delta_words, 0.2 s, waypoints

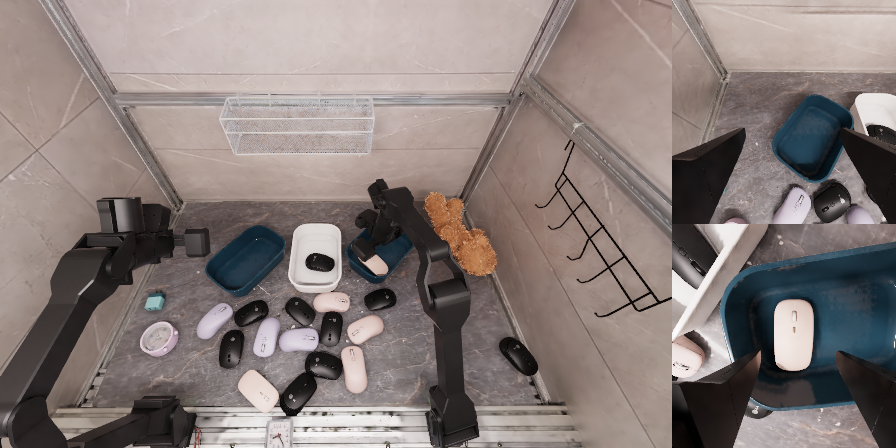R 128 705 497, -8 99 10, 77 0 64, 68. L -364 520 401, 0 65 76, 100 -1 0, 86. Camera 803, 0 76 65, 100 0 0

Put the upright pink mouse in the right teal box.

R left 2 down 1 near 5 ccw 2 open 1 L right 0 tipaway 0
